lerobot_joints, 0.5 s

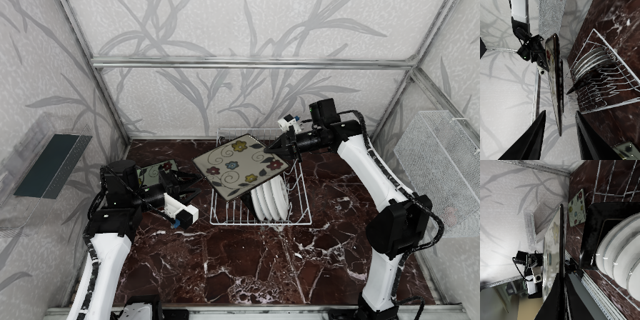R joints 17 113 115 -54 -61 40, 397 -28 311, 3 93 -37, 3 -37 -93, 6. L joints 3 57 56 -27 60 105, 271 173 317, 49 -84 -25, -27 13 -96, 43. Camera -117 65 882, 64 -1 -77, 0 -100 1
{"right_j1.pos": 17.1, "right_j2.pos": 112.9, "right_j3.pos": 115.3, "right_j4.pos": -53.7, "right_j5.pos": -60.9, "right_j6.pos": 39.9, "right_grip.pos": 6, "left_j1.pos": 2.9, "left_j2.pos": 57.3, "left_j3.pos": 55.6, "left_j4.pos": -26.7, "left_j5.pos": 59.6, "left_j6.pos": 105.4, "left_grip.pos": 46}

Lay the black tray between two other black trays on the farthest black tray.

{"right_j1.pos": 17.1, "right_j2.pos": 112.9, "right_j3.pos": 115.3, "right_j4.pos": -53.7, "right_j5.pos": -60.9, "right_j6.pos": 39.9, "right_grip.pos": 0, "left_j1.pos": -5.4, "left_j2.pos": 63.3, "left_j3.pos": 57.7, "left_j4.pos": -21.5, "left_j5.pos": 51.8, "left_j6.pos": 100.2, "left_grip.pos": 45}
